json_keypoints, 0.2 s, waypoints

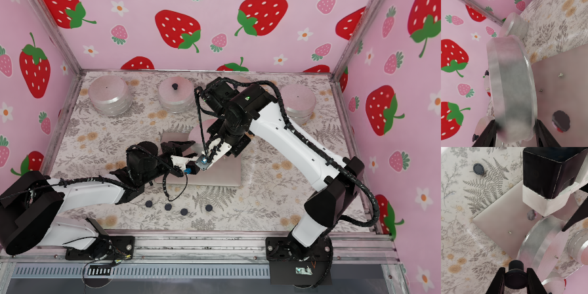R 235 -62 230, 12 21 -97, 61 75 24, 23. L 279 31 142, 63 -72 -30, -56 -15 -81, 41. Camera -144 -49 891, 50 -1 -87, 0 -100 2
{"right": {"points": [220.5, -87.5, 346.2, 221.4, -78.2, 224.6, 247.9, -45.6, 235.0]}, "left": {"points": [203.5, 116.7, 177.8, 261.8, 25.9, 117.0, 296.1, 35.3, 166.5]}}

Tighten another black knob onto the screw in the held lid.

{"right": {"points": [279.8, -82.3, 327.6, 295.6, -63.9, 208.7, 313.0, -34.3, 221.2]}, "left": {"points": [195.2, 110.3, 169.5, 269.8, 33.8, 109.5, 283.0, 25.7, 156.5]}}
